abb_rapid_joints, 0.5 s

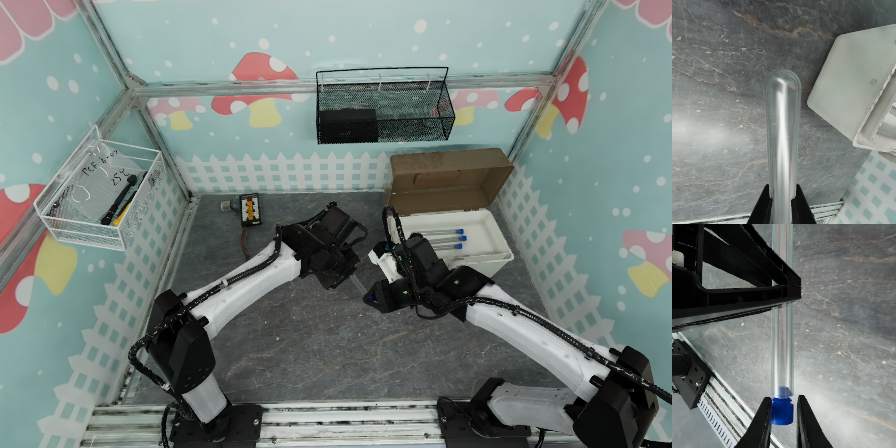R joints 40 72 57 -37 -20 24, 224 -52 189, 24 62 -75, 43 -76 -49, 14. L joints -45 98 88 -52 6 -77, 292 -3 188, 25 -40 -88, 46 -75 47, 13. Camera -108 29 884, 62 0 -78, -1 -100 -1
T_ROB_R: MoveAbsJ [39.8,71.6,56.8,-37.4,-20.0,23.8], vmax, fine, tool0;
T_ROB_R: g_MoveTo 13.6;
T_ROB_L: MoveAbsJ [-44.7,98.2,87.8,-51.6,6.3,-76.6], vmax, fine, tool0;
T_ROB_L: g_MoveTo 13.1;

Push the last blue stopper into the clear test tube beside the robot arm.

T_ROB_R: MoveAbsJ [39.4,72.7,57.8,-37.1,-20.0,23.6], vmax, fine, tool0;
T_ROB_R: g_MoveTo 0.0;
T_ROB_L: MoveAbsJ [-44.4,98.3,88.0,-51.6,7.8,-76.4], vmax, fine, tool0;
T_ROB_L: g_MoveTo 0.0;
